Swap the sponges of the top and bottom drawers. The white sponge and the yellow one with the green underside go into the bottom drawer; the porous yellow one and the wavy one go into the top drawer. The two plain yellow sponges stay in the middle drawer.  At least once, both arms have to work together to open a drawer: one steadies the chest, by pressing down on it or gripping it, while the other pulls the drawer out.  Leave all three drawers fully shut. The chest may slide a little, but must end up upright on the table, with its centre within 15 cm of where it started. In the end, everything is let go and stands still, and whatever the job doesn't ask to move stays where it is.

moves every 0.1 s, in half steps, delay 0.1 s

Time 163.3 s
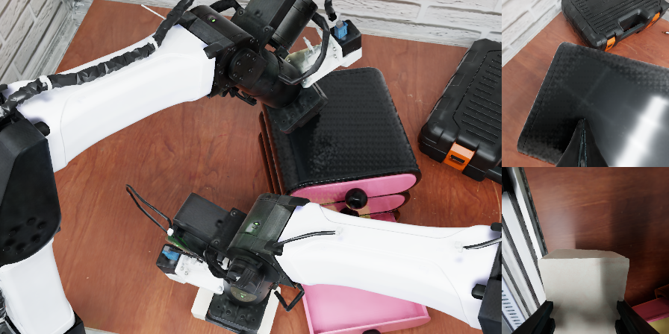C558 R493679306485599504529501596058 L522645366555578528545500411000

L495522495495500507500
L495522495495500507500
L495522495495500507500
L495522495495500507500
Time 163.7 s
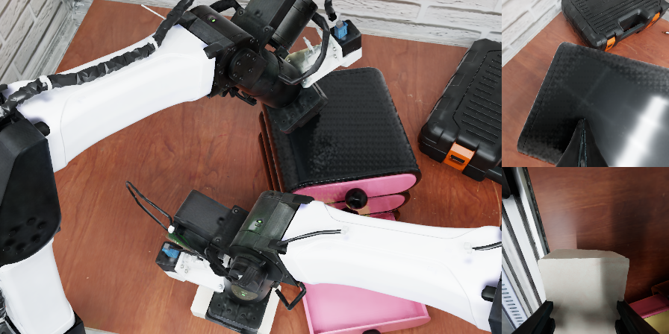C558 R494678306486599504529501596058 L522645366555578528545500411000

L495522495495500507500
L493522495495500507500
L495522495495500507500
L495522495495500507500
L495522495493500507500
L495522495495500507500
R515490506500494500490 L495522495495500507500
R532476509502488500490 L495522495495500507500
R557462512504480499490 L495522495495500507500
R578450515506474499490 L495522495493500507500
R584454514504474499490 L495522495495500507500
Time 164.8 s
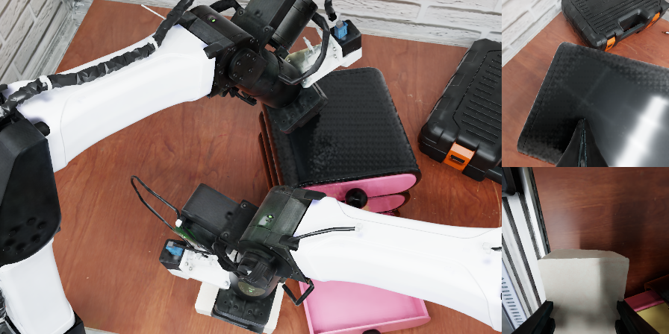C558 R498673308483598506524498597058 L522645366555578528545500411000

R591468511503470495490 L495522495495500507500
R594482506503468493490 L495522495495500507500
R598490501501466494490 L495522495495500507500
R598494501501466494490 L495522495495500507500
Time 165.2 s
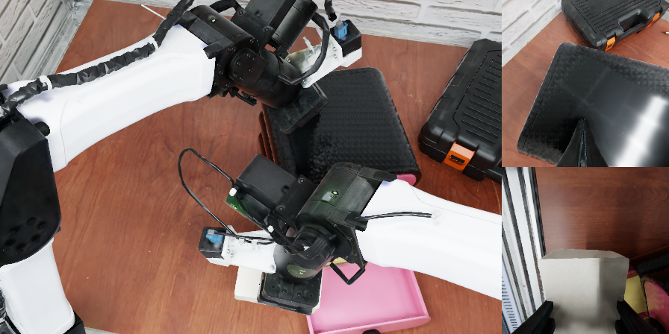C558 R512667311484598508513494599058 L522645366555578528545500411000

R596498502501466496490 L495522495495500507500
R593502498500466498490 L495522495495500507500
R593516496500464498490 L495522495495500507500
R590524495500464498490 L495522495495500507500
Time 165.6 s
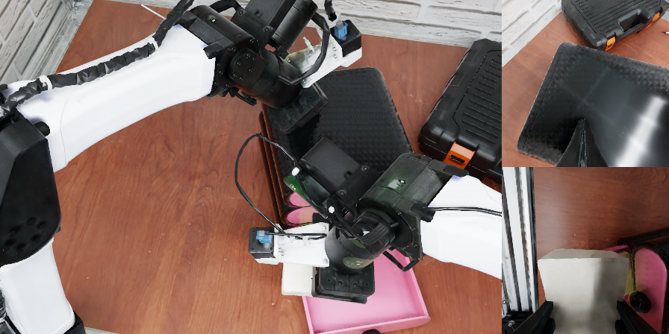C558 R527666313484598509502491600058 L522645366555578528545500411000

R582530494500464498490 L495522495495500507500
R558544496500466502490 L495522495495500507500
R540554497501468504490 L495522493495500507500
R515558493499476504490 L495522495495500507500
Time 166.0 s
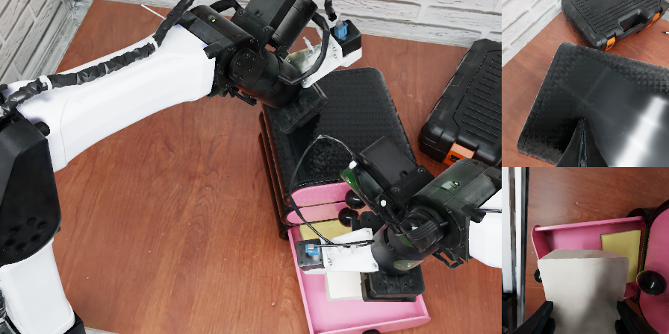C558 R539671313486599508490491599058 L522645366555578528545500411000

R501552496499482506490 L495522495495500507500
R487554498499488506490 L495522495495500507500
R487568496497492505490 L495522495495500507500
R486574492494494503490 L495522495495500507500
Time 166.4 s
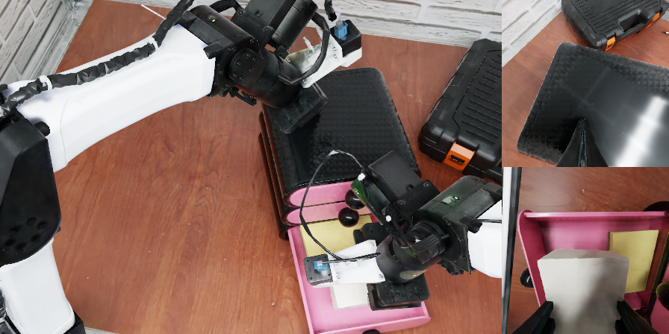C558 R540678314485598508485489598058 L522645366555578528545500411000

R488570492494496503490 L495522495495500507500
R488546492497496505490 L495522495495500507500
R489528494497496505490 L495522495495500507500
R492518491497496505490 L495522495495500507500
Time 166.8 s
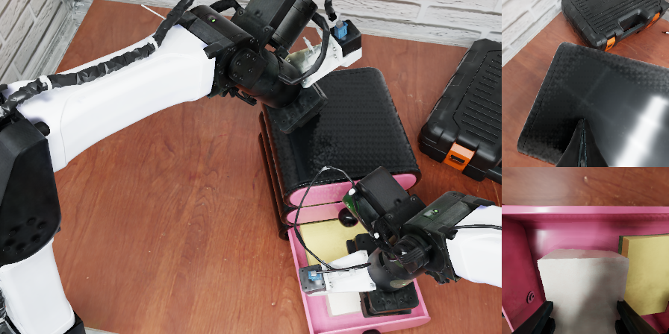C558 R539685314484598509484489598058 L522645366555578528545500411000

R496516487494496503490 L495522495495500507500
R499518484492496501520 L495522495495500507500
R501518482492496501520 L495522495495500507500
R501516484492498499518 L495522495495500507500
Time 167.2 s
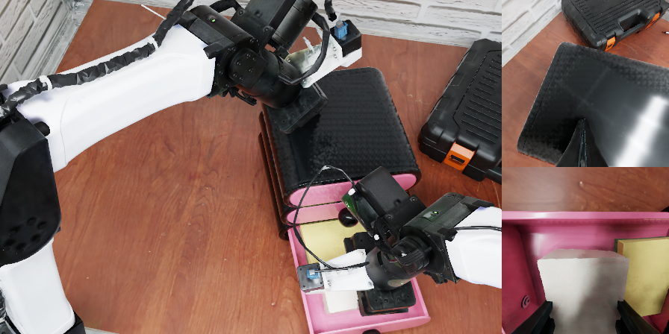C558 R539686314483598509484489598076 L522645366555578528545500411000

R500510488494498501500 L495522495495500507500
R499504494 L495522495495500507500
R501502496 L495522495495500507500
R503486495 L495522495495500507500
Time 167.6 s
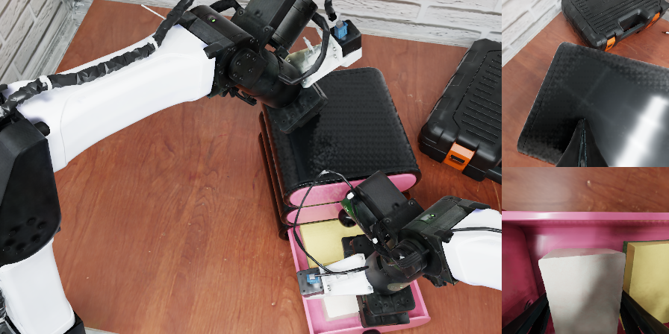C558 R538687313482598507483490598076 L522645366555578528545500411000

R504468497 L495522495495500507500
R502448498 L495522495495500507500
R502428498 L495522495495500507500
R502418498 L495522495495500507500
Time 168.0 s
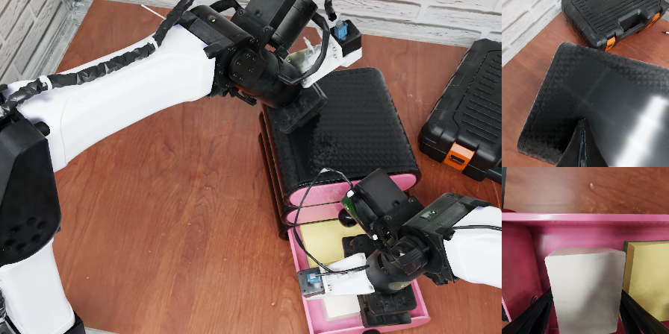C558 R538683313483598505483492598076 L522645366555578528545500411000

R503420493 L495522495495500507500
R505444491 L495522495495500507500
R507464491 L495522495495500507500
R505478495 L495522495495500507500
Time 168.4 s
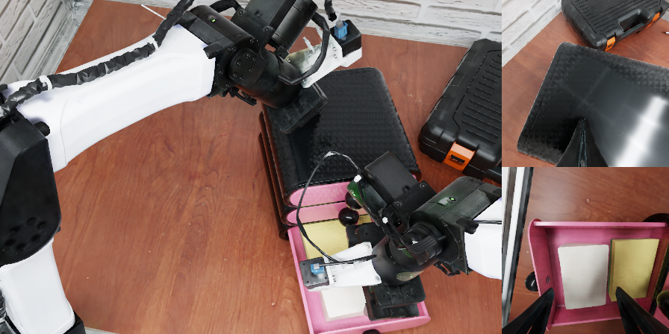C558 R538676312482598505482492598076 L522645366555578528545500411000

R502480502 L495522495495500507500
R499480504 L495522495495500507500
R497478507 L495522495495500507500
R497480509 L495522495495500507500
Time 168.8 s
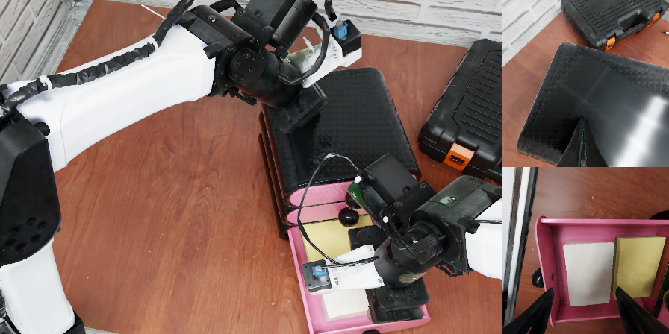C558 R539675311483598504482493598076 L522645366555578528545500411000

R497486507 L495522495495500507500
R499494504 L495522495495500507500
L495522495495500507500
L495522495495500507500
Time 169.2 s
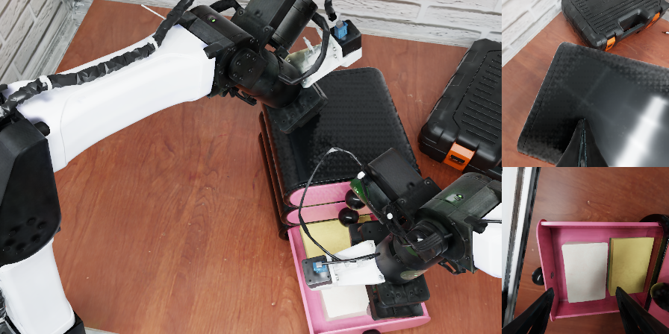C558 R538673312482598506483491598076 L522645366555578528545500411000

L495522495495500507500
L495522495495500507500
R505500481504500499491 L495522495495500507500
R509500460508500501491 L495522495495500507500
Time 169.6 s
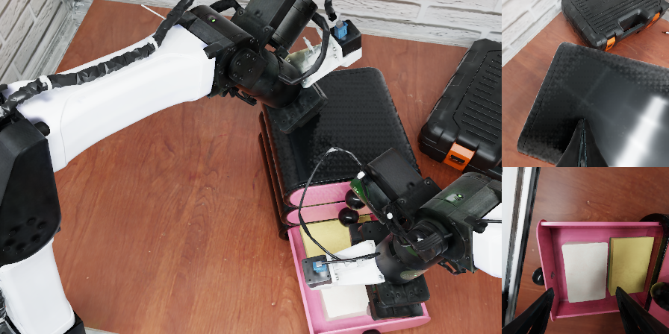C558 R538673312482598506483491598074 L522645366555578528545500411000

R517502432514500500476 L495522495495500507500
R523506419516502499481 L495522495495500507500
R524510425514504500490 L495522495495500507500
R526518428516508499477 L495522495495500507500
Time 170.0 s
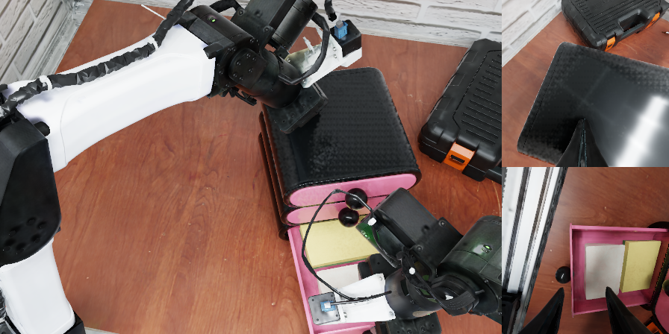C558 R539671299479597514479482596050 L522645366555578528545500411000

R528528428518510499477 L495522495495500507500
R529530432518510497487 L495522495495500507500
R524550461518514499482 L493522495495500507500
R522570488520516499483 L495522495495500507500
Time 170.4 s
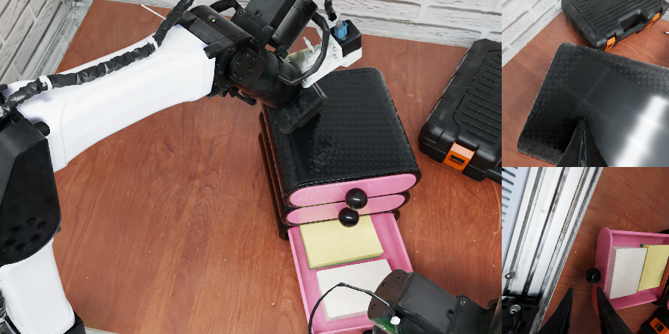C558 R541674286476595521477474594020 L522645366555578528545500411000

R517584505520516499480 L495522495495500507500
R504574513521512504488 L495522495495500507500
R491540520518510509500 L495522495495500507500
R485518521514508510500 L495522495495500507500
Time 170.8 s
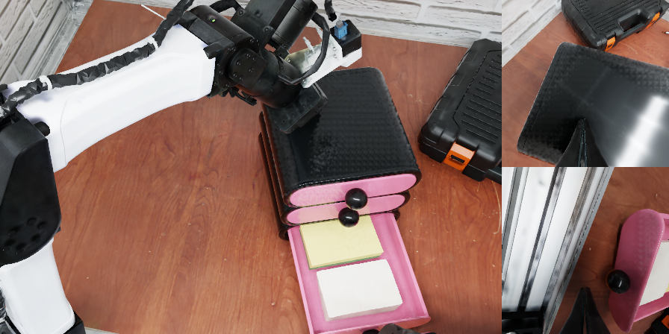C558 R546686284481594528479468593000 L522645366555578528545500411000

R481504544516506509500 L495522495495500507500
R483504564519504507500 L493522495495500507500
R484504586525502506500 L495522495495500507500
R484506596529498503500 L495522495495500507500
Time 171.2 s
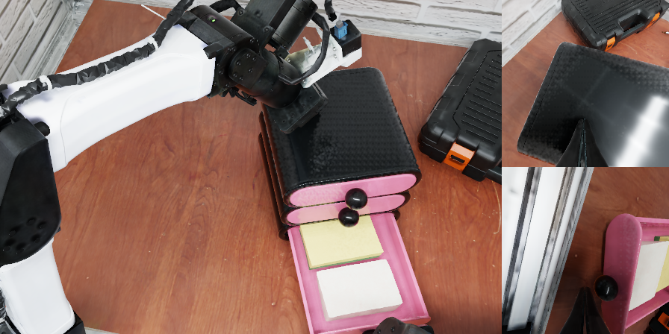C558 R543685291477591535486462591000 L522645366555578528545500411000

R482504582527494503500 L495522495495500507500
R477498587529492503500 L495522495495500507500
R474494594532492507500 L495522495495500507500
R477494587530494507500 L495522495495500507500
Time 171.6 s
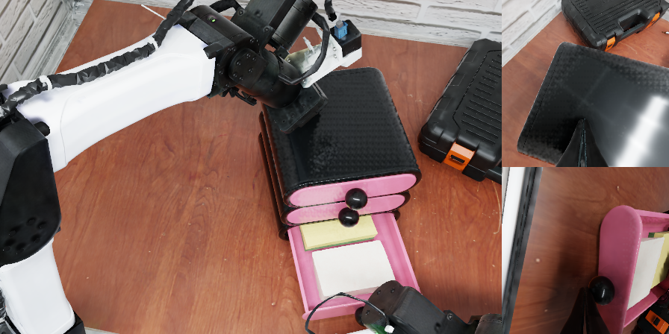C558 R542687302479588542485455588000 L522645366555578528545500411000

R474490594530494509500 L495522495493500507500
R470486598532494509500 L495522495495500507500
R471486590530494509500 L495522495495500507500
R466480595532494511500 L495522495495500507500
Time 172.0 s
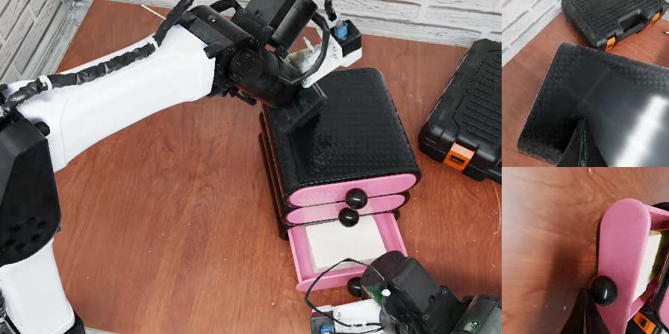C558 R541689314478584550485447583000 L522645366555578528545500411000

R461472604535494512500 L495522495495500507500
R462470600535494512500 L495522495495500507500
R462468600535494512500 L495522495495500507500
R464466600535494514500 L495522495495500507500
